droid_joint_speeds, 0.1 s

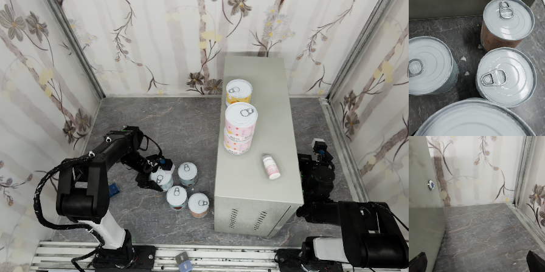R joints -1 79 9 67 7 2, 355 -327 163, 99 -12 -8, -12 -99 -3, 94. L joints -2 98 62 -65 39 103, 252 196 89, -18 -60 -78, -97 23 5, 74. Camera -118 14 926, 56 3 -83, 3 -100 -2

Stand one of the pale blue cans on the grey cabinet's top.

[0.00, 0.00, 0.00, 0.00, 0.00, 0.00, 0.00, -0.32, -0.72, 0.27, -0.25, -0.11, -1.20, 0.38]
